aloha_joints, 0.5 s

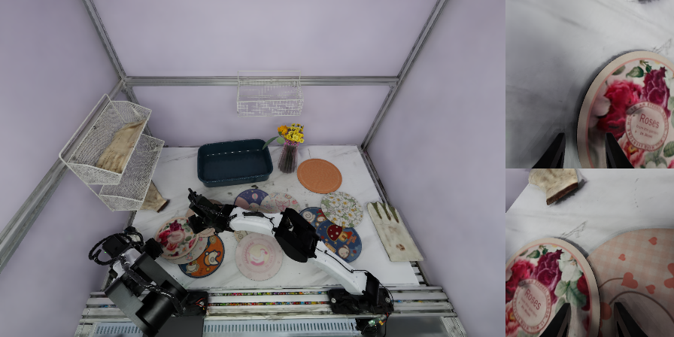R joints 63 150 123 -19 -1 29, 290 288 28, 29 62 -73, 63 -70 -34, 40. L joints 53 67 19 -22 25 9, 183 421 20, 54 -1 -84, 53 -78 35, 34. Camera -131 58 877, 64 -1 -77, -2 -100 0
[0.923, 1.166, 0.331, -0.392, 0.440, 0.164, 0.37, 1.106, 2.614, 2.140, -0.336, -0.023, 0.501, 0.43]

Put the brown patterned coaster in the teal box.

[0.922, 1.184, 0.321, -0.383, 0.414, 0.141, 0.37, 1.107, 2.631, 2.137, -0.331, -0.039, 0.482, 0.43]
